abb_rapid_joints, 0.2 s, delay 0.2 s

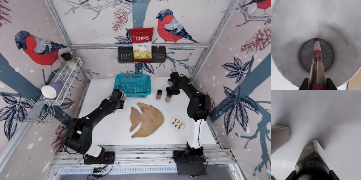R joints 6 125 110 -62 1 0, 473 -259 101, 22 1 -98, 10 -100 1, 43. L joints -20 87 58 -27 -10 -16, 366 194 122, 57 -2 -82, -4 -100 0, 24. Camera -118 60 891, 63 -1 -77, -1 -100 0
T_ROB_R: MoveAbsJ [6.1,124.7,110.4,-61.9,1.2,-0.5], vmax, fine, tool0;
T_ROB_R: g_MoveTo 43.2;
T_ROB_L: MoveAbsJ [-20.4,87.0,57.6,-26.7,-10.3,-15.6], vmax, fine, tool0;
T_ROB_L: g_MoveTo 23.9;

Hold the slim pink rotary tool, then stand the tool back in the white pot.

T_ROB_R: MoveAbsJ [6.2,124.9,113.7,-65.3,1.3,-0.4], vmax, fine, tool0;
T_ROB_R: g_MoveTo 65.9;
T_ROB_L: MoveAbsJ [-20.4,86.6,58.7,-28.2,-10.5,-16.0], vmax, fine, tool0;
T_ROB_L: g_MoveTo 0.0;
